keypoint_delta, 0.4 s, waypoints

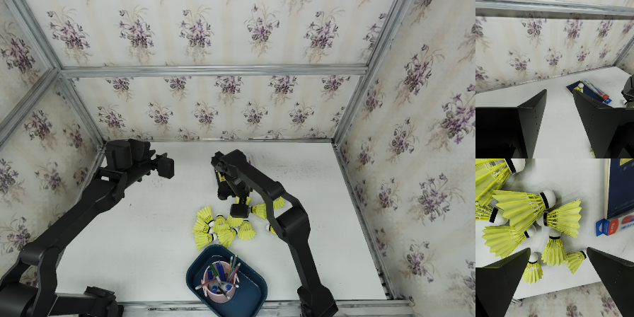R 49 807 471, 31 95 5, 18 -11 98, 86. L -257 622 539, 30 40 87, 95 -4 -32, 41. Camera 889, 1 77 64, 100 -1 0

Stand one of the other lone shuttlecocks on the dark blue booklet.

R515561498503496542490506455 L500500500504500498496500501
